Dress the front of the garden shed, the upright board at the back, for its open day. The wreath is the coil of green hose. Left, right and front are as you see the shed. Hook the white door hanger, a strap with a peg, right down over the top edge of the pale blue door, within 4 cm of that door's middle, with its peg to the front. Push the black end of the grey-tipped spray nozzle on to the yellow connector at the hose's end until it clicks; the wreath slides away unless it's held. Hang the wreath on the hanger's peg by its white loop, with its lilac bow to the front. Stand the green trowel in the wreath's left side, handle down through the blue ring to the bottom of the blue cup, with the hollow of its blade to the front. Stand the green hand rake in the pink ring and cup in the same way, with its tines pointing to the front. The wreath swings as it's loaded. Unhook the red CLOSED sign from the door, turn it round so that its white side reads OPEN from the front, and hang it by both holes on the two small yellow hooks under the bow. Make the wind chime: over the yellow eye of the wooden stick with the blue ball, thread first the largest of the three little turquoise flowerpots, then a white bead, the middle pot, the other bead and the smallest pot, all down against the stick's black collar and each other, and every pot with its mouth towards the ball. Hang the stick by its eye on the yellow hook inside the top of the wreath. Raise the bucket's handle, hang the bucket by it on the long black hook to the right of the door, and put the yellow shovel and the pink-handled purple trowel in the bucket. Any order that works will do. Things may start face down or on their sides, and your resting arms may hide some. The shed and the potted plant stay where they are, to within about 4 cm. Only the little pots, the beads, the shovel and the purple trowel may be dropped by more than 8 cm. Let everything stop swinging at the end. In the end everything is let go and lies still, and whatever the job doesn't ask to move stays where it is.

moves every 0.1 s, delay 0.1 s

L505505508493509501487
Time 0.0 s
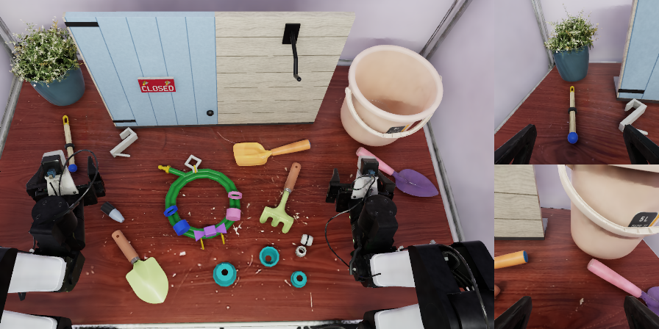C563 R575691346511533594599490492088 L413683345474519595597509524088

L510509516486519502487
L517513523479529503481
L525514526475536504487
L533524524469541504480
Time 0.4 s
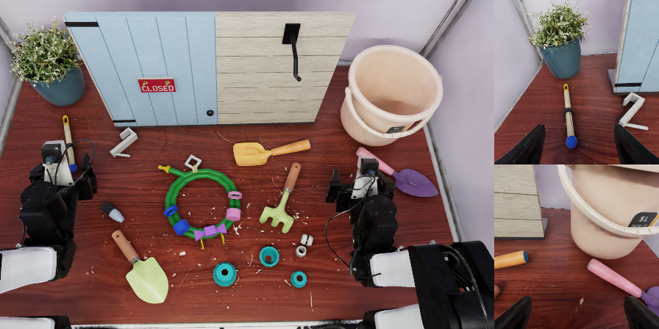C563 R575691346511533594599490492088 L413684353490531594599514506063

L536532519466543504487
L535537515464544503481
L534542510462544503487
L533539503464541502480
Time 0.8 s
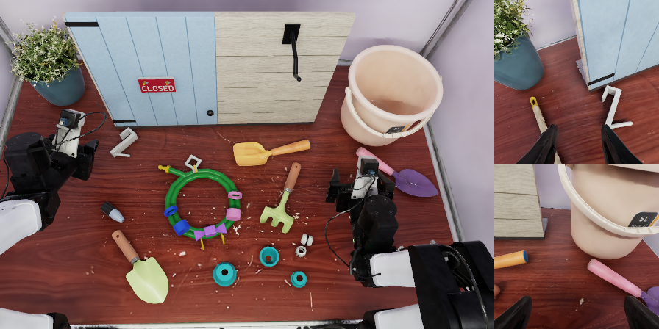C563 R575691346511533594599490492088 L420689365521558579592515464038

L532533497467538501487
L525525487476527499493
L518518480484517498500
L512512478490510497500
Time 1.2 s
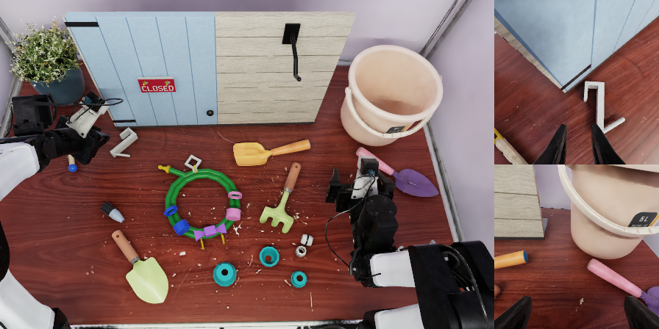C563 R575691346511533594599490492088 L425696369537574556579507439025

L509505486494506497500
L507502492497504497500
L506500495498503498500
L505499498
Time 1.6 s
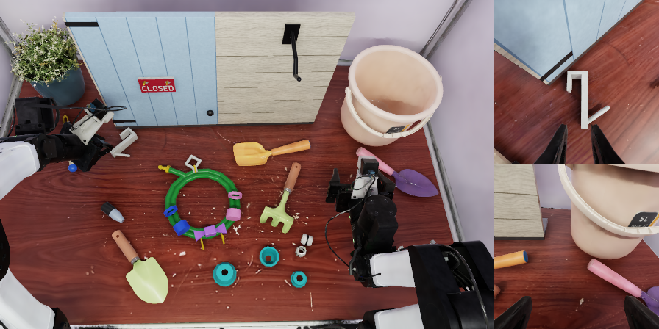C563 R575691346511533594599490492088 L427698365541577549575502434025

L503499499
L501498501
L500498502
L500498502
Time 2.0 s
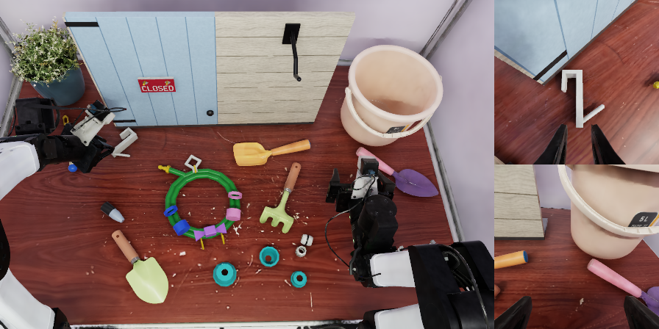C563 R575691346511533594599490492088 L428698364542577548575500433025

L500499502
L499499502
L499499502
L499499502
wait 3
L505508506
L510514510
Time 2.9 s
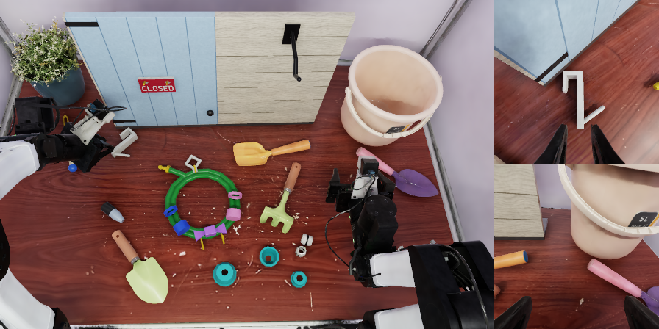C563 R575691346511533594599490492088 L428698365542577548575501433025

L511516512501499500500
L511515512
L507511512502498501500
L505510512502498501500
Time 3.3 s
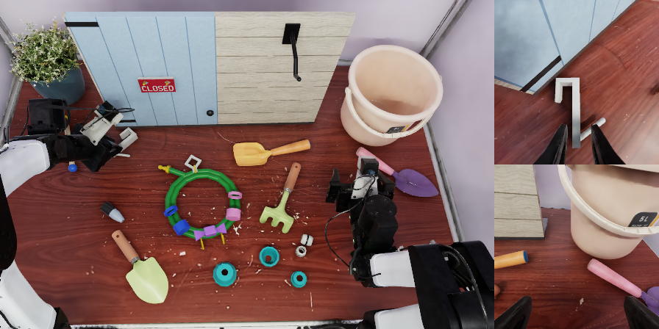C563 R575691346511533594599490492088 L432703367544576548574500432025

L502507509502498501500
L502506509
L502505508
L503507508
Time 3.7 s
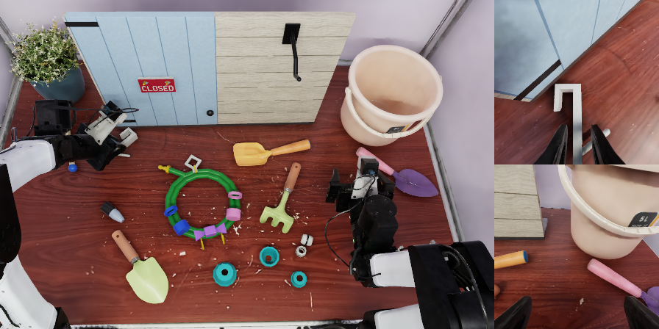C563 R575691346511533594599490492088 L433705369544576549574500433025

L503507507
L502507506
L501506507
L500505506
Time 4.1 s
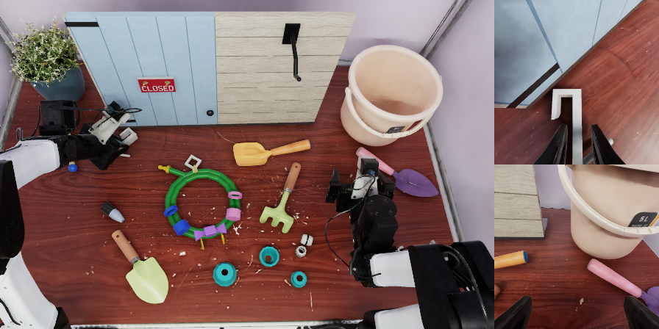C563 R575691346511533594599490492088 L434707370544576549574500433025

L500503505
L500502503
L500501502
L499502502500499502490
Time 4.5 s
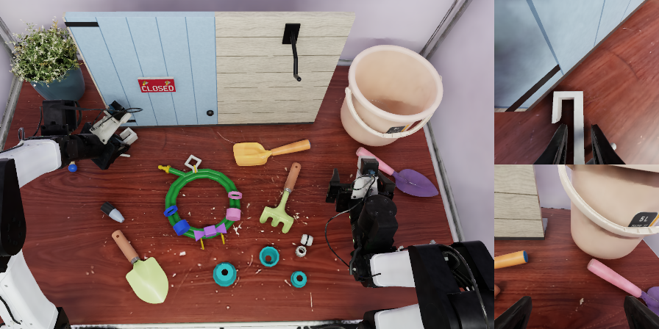C563 R575691346511533594599490492088 L434707371544575549574500433025

L499502502500499502490
L499502502500499501495
hold
hold
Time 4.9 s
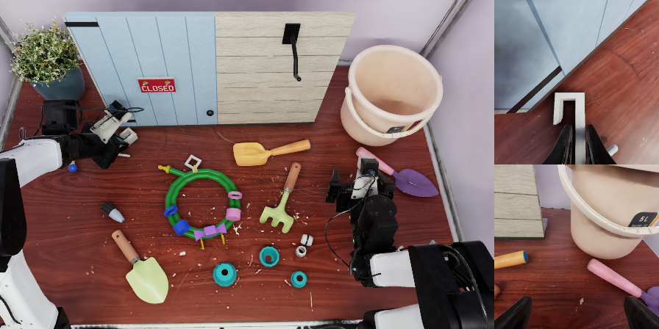C563 R575691346511533594599490492088 L434708372543576549575501433016

hold
L500500500500500500484
L500500500500500500484
L501500500500500500492
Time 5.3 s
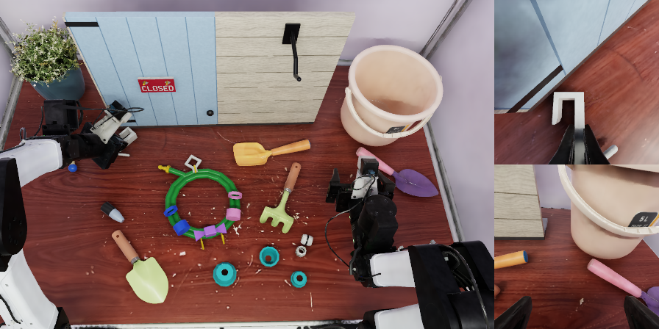C563 R575691346511533594599490492088 L434708372542576549575501434009

L501500500500500500492
L501500500500500500492
L500500499
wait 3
L500485490500498500492
L501470481500496500492
L504461468498483500492
L507455461497471501492
L508463461497460501492
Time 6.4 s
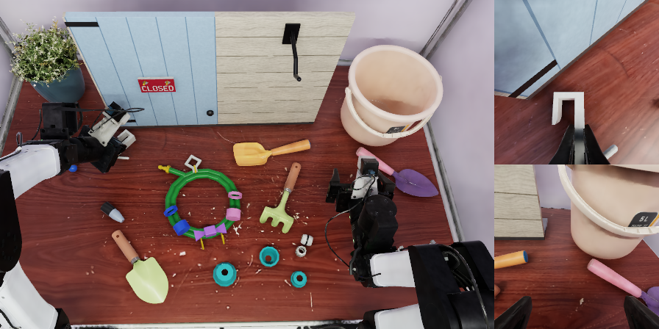C563 R575691346511533594599490492088 L436700364536577552582501442009

L502476465497453501492
L494490469498447501492
L488495472500443501492
L486496474503442501492
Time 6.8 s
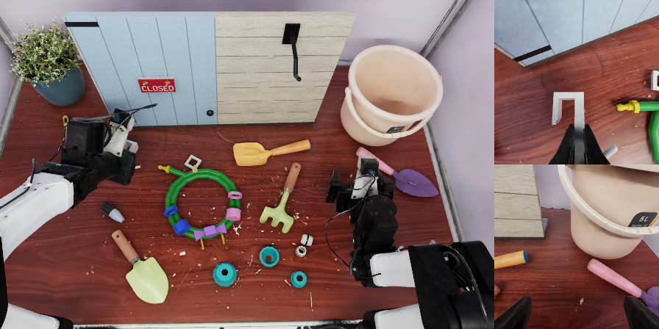C563 R575691346511533594599490492088 L443695353512580559598501478009

L484496475505441500492
L483501474505440500492
L484507472505440500492
L484517477504448501492
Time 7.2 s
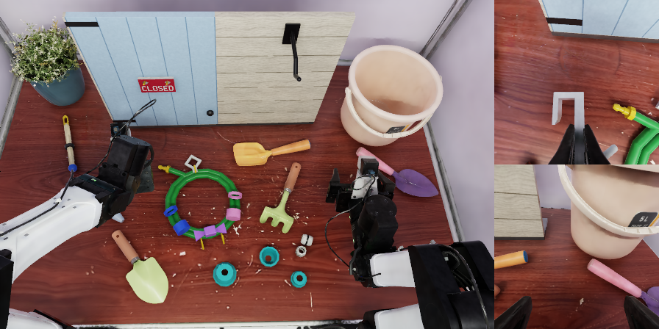C563 R575691346511533594599490492088 L445696347486579560598500522009

L483524480504457502492
L480523485503470503492
L481519491503480503492
L486511496504489503492
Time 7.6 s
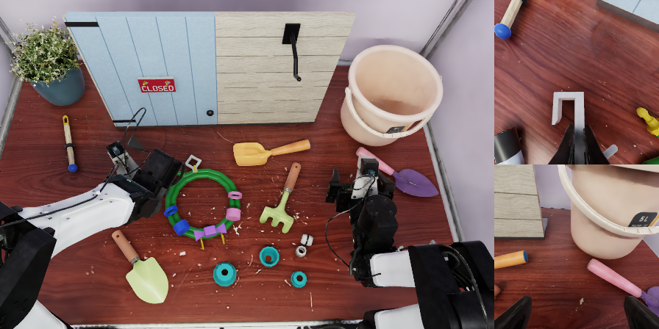C563 R575691346511533594599490492088 L445706341466579550582499557009

L488509498503493504492
L489505497502496504492
L489504496501497505492
L489502494500498505492
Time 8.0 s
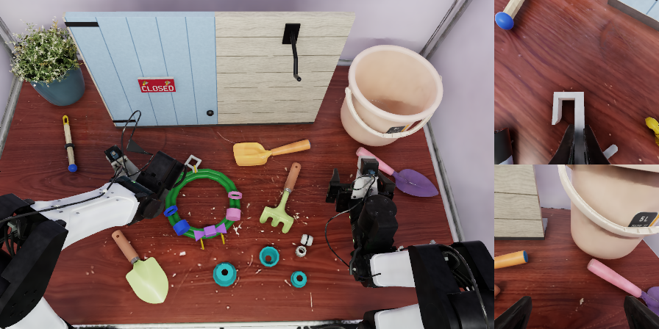C563 R575691346511533594599490492088 L445707342465578552579496561009

L488502494499498505492
L488502493499498506492
L488502493499498506492
L489502493499499505492
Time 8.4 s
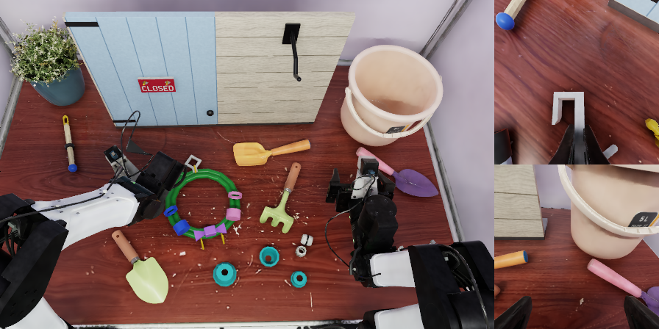C563 R575691346511533594599490492088 L444707342463577552579497561009

L492501495499499504492
L495501496
L498500498
hold
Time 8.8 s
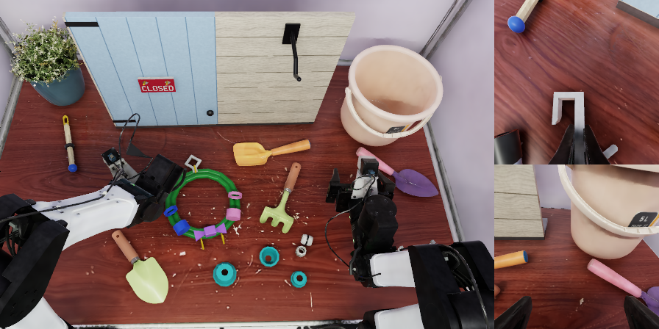C563 R575691346511533594599490492088 L442708341460576551578499562009

hold
hold
hold
hold
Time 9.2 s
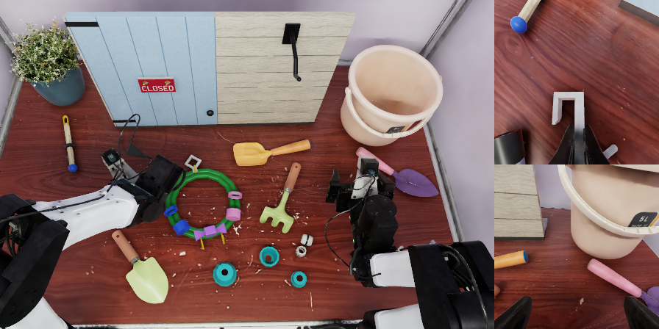C563 R575691346511533594599490492088 L442708340460576551578500562009

R475499501496494501490 L501500500500500499515
R450497503492488502490 L501500500500500499515
R427492504490483503484 L501500500500500499512
R422491504489483504489
R424499499486486503484 L507487492
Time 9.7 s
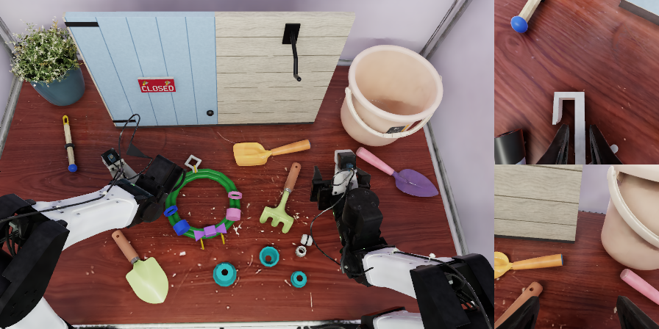C563 R553686348491536593599492512068 L441708340459576551578500562022

R426505496484487502489 L514475484
R426504495485489502484 L518459482497499495500
R427504495486490501489 L518445487496496490500
R427508493487491500484 L506438497489488481500
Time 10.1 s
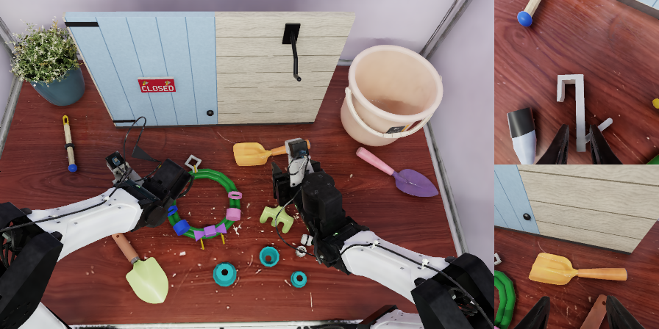C563 R525683348473545585595498532048 L447700336462578549579500562022

R427509492488492500489 L494441498482484475500
R427510490490493500493 L480447497476480471506
R426510490491493500500 L474452491473479469506
R426512488492494499500 L476460485473481468506
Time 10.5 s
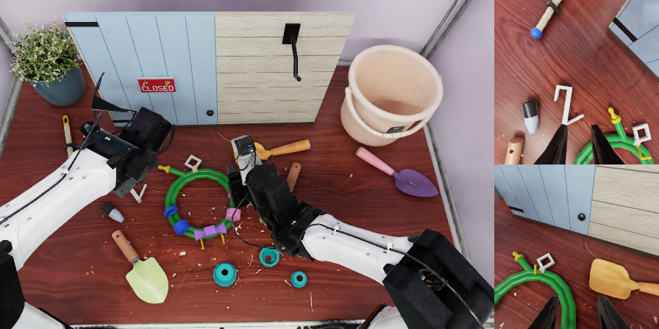C563 R498684344460552576589503545036 L442679343476591533562488578028

R426513487492494499500 L480469483474482467500
R427518484493494498500 L486484481476484470500
R429522483493494497500 L491490482479486471500
R433528483494494495500 L495490485482485470505
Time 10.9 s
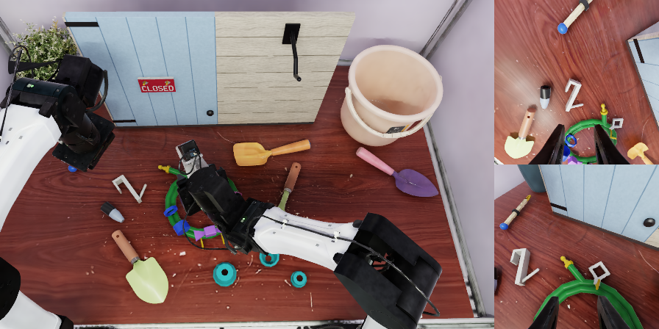C563 R471686339452556568584506554036 L432670342499599513540489591030

R437531483495494494500 L494487490485483468505
R446533486496495492500 L495487494487481467505
R454533488496495491500 L498489495488481467500
R474524493497498493500 L506491495492488475500
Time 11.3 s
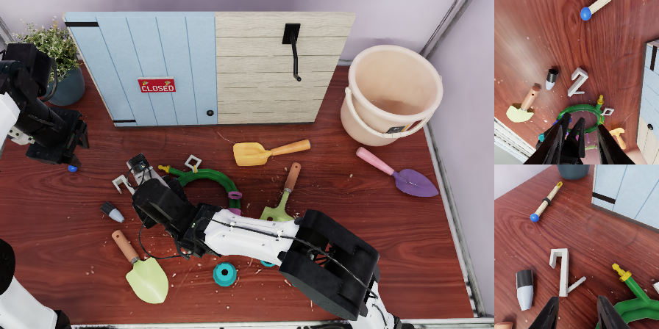C563 R450694334448561560578505562036 L425667341524597503518492598037

R491517497498500494500 L511493496495494483500
R503511499499501496500 L513493497498498489500
R502507501500502497500 L511494499499499492500
R501506502 L508495500499499494500
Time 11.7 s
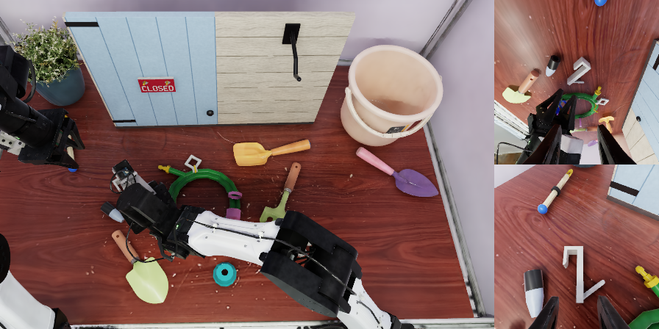C563 R447697333449563559577504563036 L426667340534594501511494599037

R501506502 L507495500499500495500
R501506501 L506496500500500496500
R501505500 L504498500
R500504500
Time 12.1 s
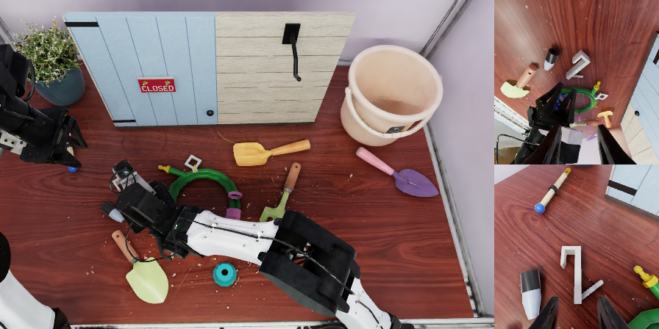C563 R448698333451564560578502562036 L428665340538592502511494599037

R499501499
hold
hold
hold
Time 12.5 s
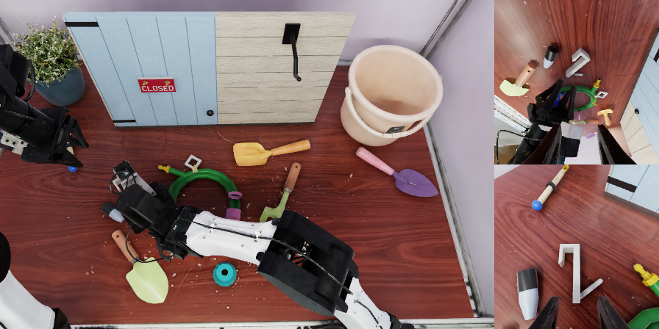C563 R448699333452564560579502562036 L428665340539592501511494599037

hold
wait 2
R496506508500500500490
R493511514501500500490
R492514516501500500495
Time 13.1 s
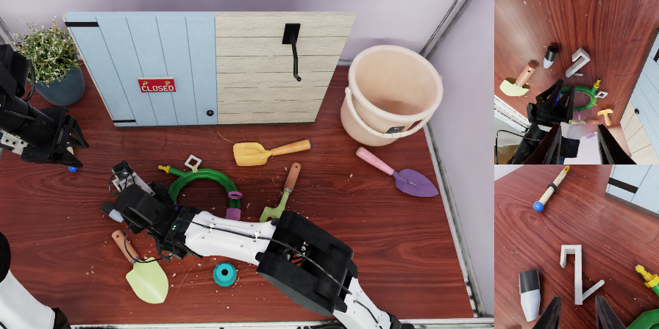C563 R446699334451563560579502562027 L428665340539592501511494599037

R494516514
R495512514
R494506515
R496502514
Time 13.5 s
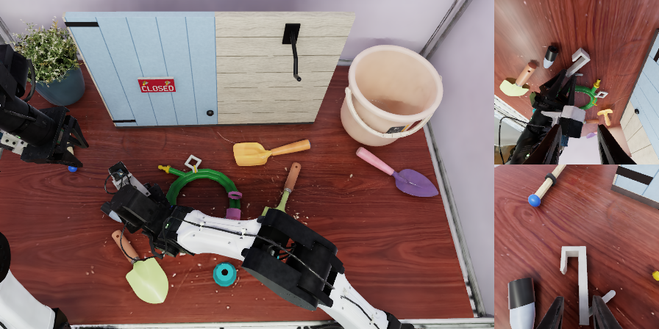C563 R444705336453565560579501561027 L428665340539592501511494599037

R496501512
R497502511
R496504512
R497504510
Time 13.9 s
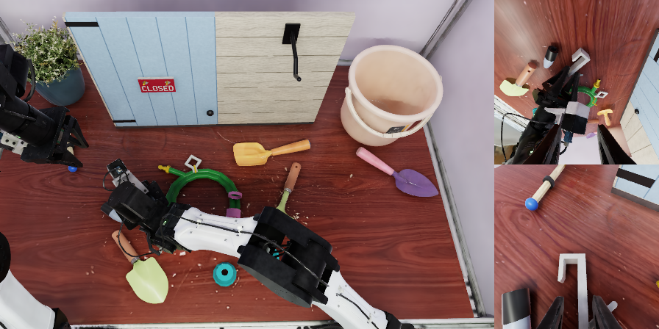C563 R442705338453564560579501561027 L428665340539592501511494599037

R497504510
R497504510
R497502509
R499501508
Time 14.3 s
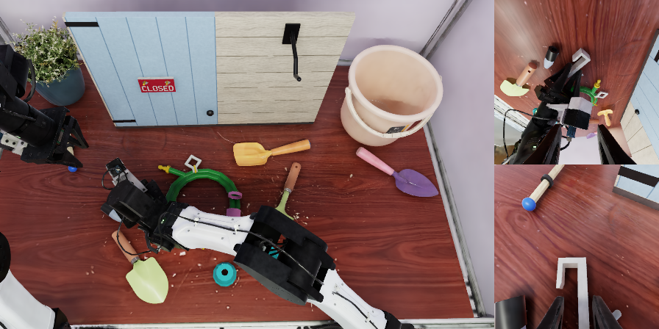C563 R441707339453564560579501561027 L428665340539592501511494599037

R500500507
R500500506
R500500506501499501488
R500500506501499501488
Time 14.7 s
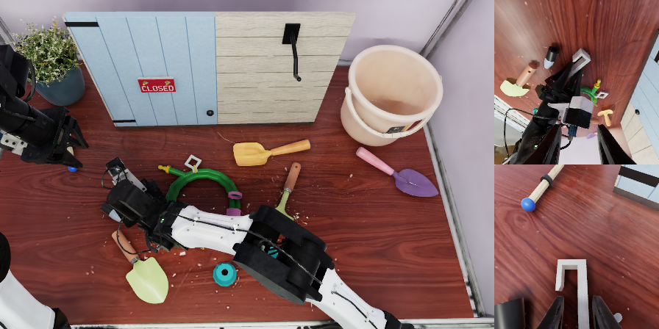C563 R441707339453564560579501561021 L428665340538592501511494599037

R500500506500499501494
R500500504
hold
hold
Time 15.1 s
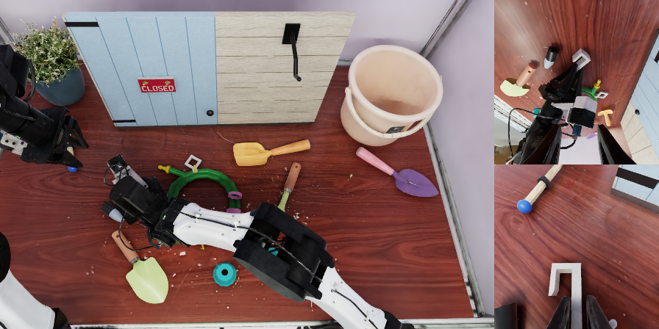C563 R442707341452564560579501561015 L428665340538592501511494599037

R499499498500500500485
R499500499500500500485
R499500498500500500493
R499500499500500500493
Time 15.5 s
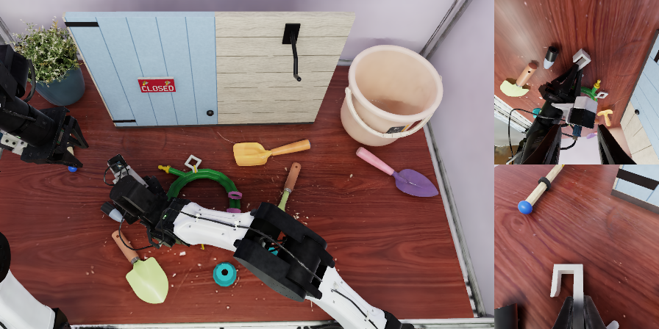C563 R441707341452564560579502562008 L428665340538592501511494599037

R500500499500500500493
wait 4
R499487497
R498473495501499500493
R495464481507498497493
R491455467514496495493
R487450447523494493493 L517500500
R486449433529493493493 L535500499499500501500
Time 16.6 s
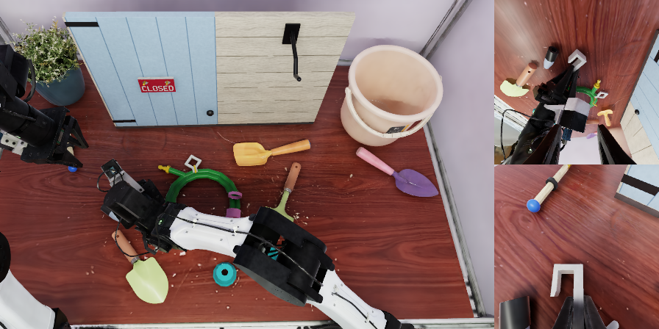C563 R439703333453562563576492565008 L428666340538592501511494599037

R499451430535496494493 L545500499
R511450433539500496493 L546497500
R533448453539506500493 L526495501501496500500
R545440471537510505493 L510494502502496500500
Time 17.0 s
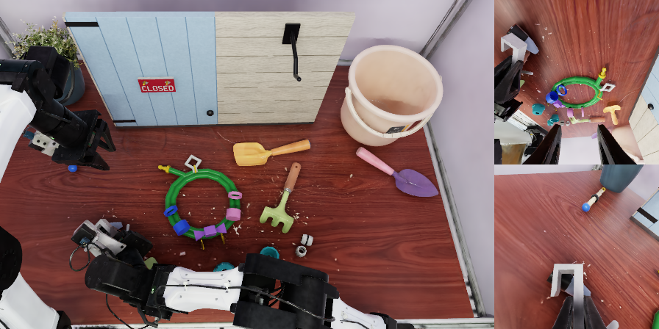C563 R439699306450544574565462566008 L443667339538593497515496599037

R556436502533512508493 L501494502502496500500
R560434527530513509493 L499495501502497500500
R553435551530506501493 L499495500
R545439564531500492493 L499495500
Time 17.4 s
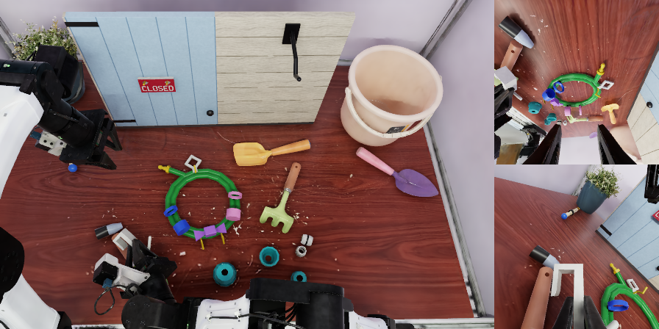C563 R453692305453524585566445551008 L444667340538593499513496599037

R528445563533492482493 L499495500
R511451552534486475493 L499497500
R494458534533481471493
R487466523531480470493
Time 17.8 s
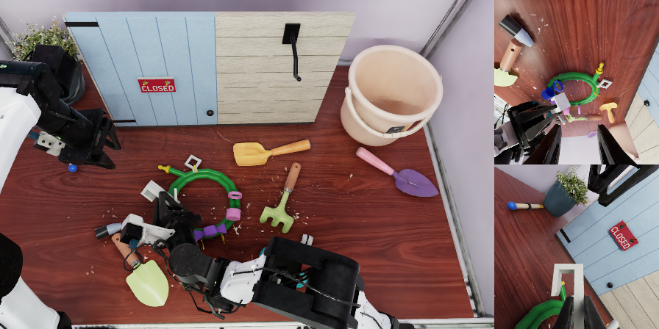C563 R465681330454507589548418531008 L444666340538593500512495599037

R482475516530480469493
R480479515529481470493
R481485516530482470493
R482492516529483469493
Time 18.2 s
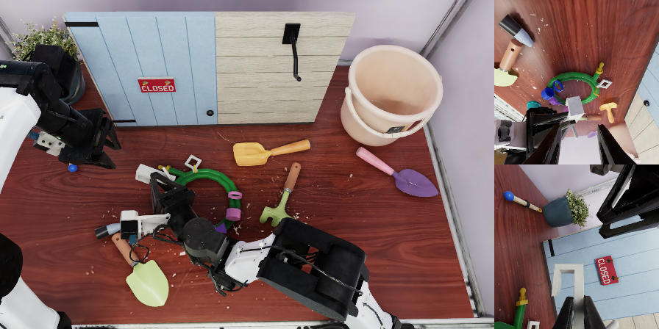C563 R461676336441501581520403515008 L444666340538593500512495599037

R486497508521487477493
R489498500513491486493
R493500495507494492493
R495501496503496496493
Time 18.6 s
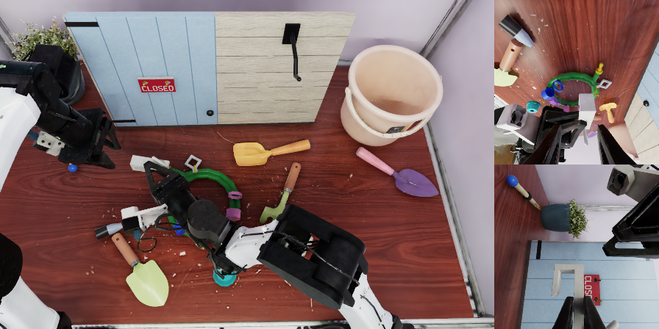C563 R458674340433498574500400497008 L444666340538593500512495599037

R497501497501497498493
R498501498
R499500499
R499500499
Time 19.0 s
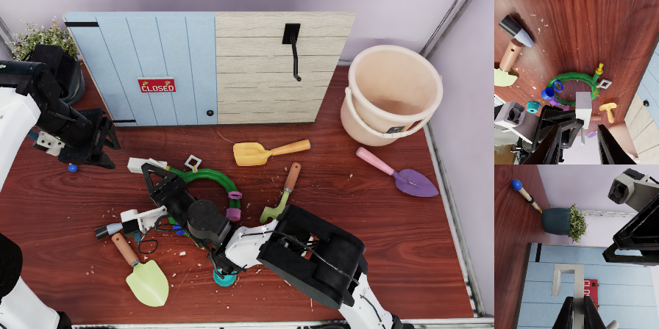C563 R457675339431498572497400495008 L444666340538593500512495599037

hold
hold
hold
hold
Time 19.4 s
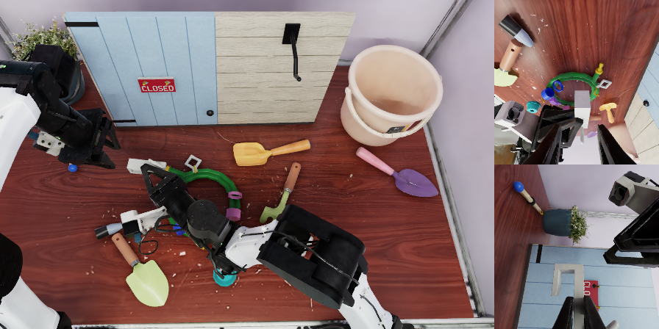C563 R456675339431499572497400495008 L444666340538593500512495599037

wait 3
L504510502500500501509
L507518504500500501509
L508520504499500501505
L509519504
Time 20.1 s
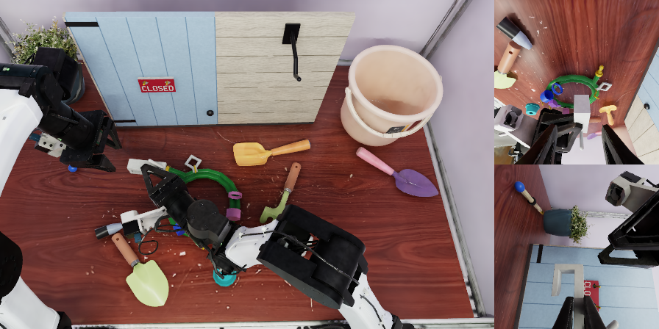C563 R456675339431499572496400495008 L444669340537593500511495599046

L510517504
L510519502
L508514502
L508513502
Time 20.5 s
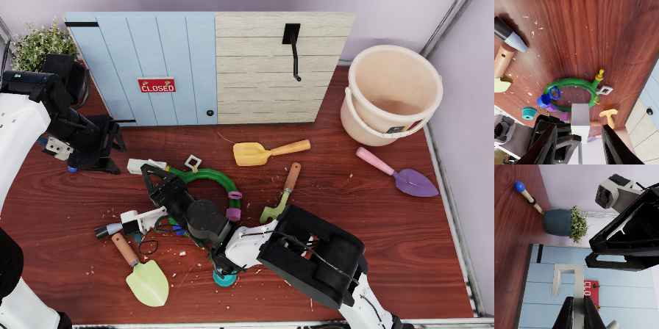C563 R456675339431499572497400495008 L445673341537593501511494599046

L508512501
L508514500
L508512500
L507512500
